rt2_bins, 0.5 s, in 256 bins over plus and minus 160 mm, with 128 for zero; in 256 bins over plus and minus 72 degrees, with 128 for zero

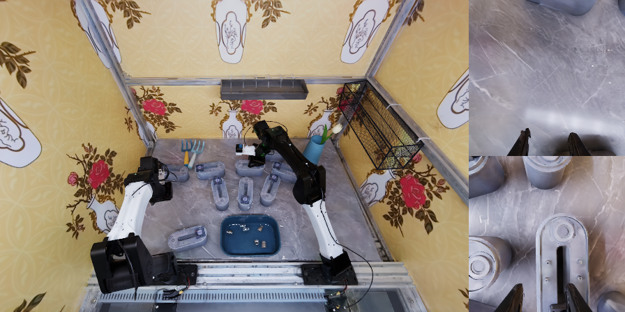R 470 -23 118, 10 43 -90, 99 -8 7, 39. L 268 352 148, 30 5 -95, 17 -98 0, 35. Camera -135 48 886, 64 1 -76, 0 -100 -1

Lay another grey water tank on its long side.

0 128 127 122 127 129 127 142 128 128 128 128 128 128 157
